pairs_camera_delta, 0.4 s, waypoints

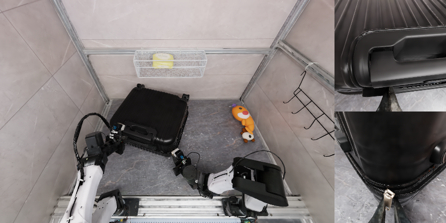R 36 247 724, -52 -44 73, 84 -44 33, 14. L -226 143 703, 36 -23 90, 91 31 -28, 0. Camera 802, 0 -64 -77

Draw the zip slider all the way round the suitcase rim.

R: position x=+4 y=-11 z=+0 rotation rx=+0.8 ry=-11.5 rz=-10.7 grip=-1 | L: position x=+0 y=+0 z=+0
